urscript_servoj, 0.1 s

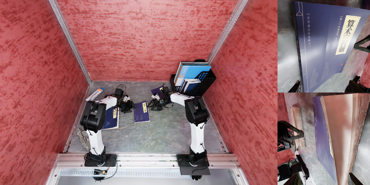R joints 17 125 84 -35 -55 19, 374 -42 71, -11 82 -56, 5 -56 -83, 60. L joints -13 111 69 -29 43 -28, 360 99 68, 6 -72 -70, 9 -69 72, 59. Camera -119 62 883, 63 -1 -78, 0 -100 1
servoj([0.3001, 2.1796, 1.4636, -0.6127, -0.9628, 0.3285]) # right
rq_move(85) # right
servoj([-0.2239, 1.9389, 1.2014, -0.5092, 0.7576, -0.4895]) # left
rq_move(89) # left

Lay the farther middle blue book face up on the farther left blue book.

servoj([0.3137, 2.1914, 1.3758, -0.4512, -0.9427, 0.3983]) # right
servoj([-0.2227, 2.0106, 1.2033, -0.4721, 0.7581, -0.4359]) # left
rq_move(87) # left
